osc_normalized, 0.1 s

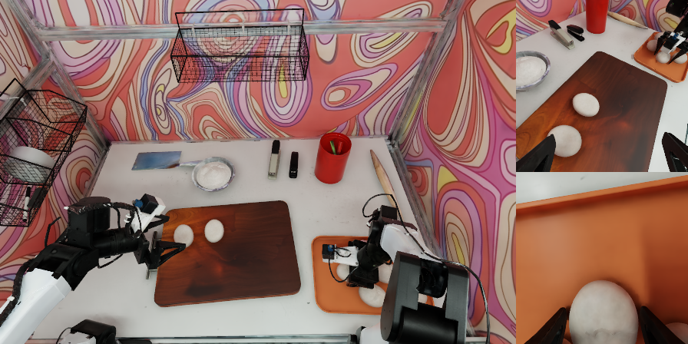R 224 -315 19, 3 26 -97, 99 -14 -1, 71. L 236 150 200, 46 -73 -51, -80 -59 12, 98. Camera -100 -99 854, 63 5 -78, 4 -100 -4

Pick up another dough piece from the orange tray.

[-0.003, 0.001, -0.003, -0.002, 0.007, -0.001, -0.17, 0.000, 0.000, 0.000, 0.000, 0.000, 0.000, -1.00]
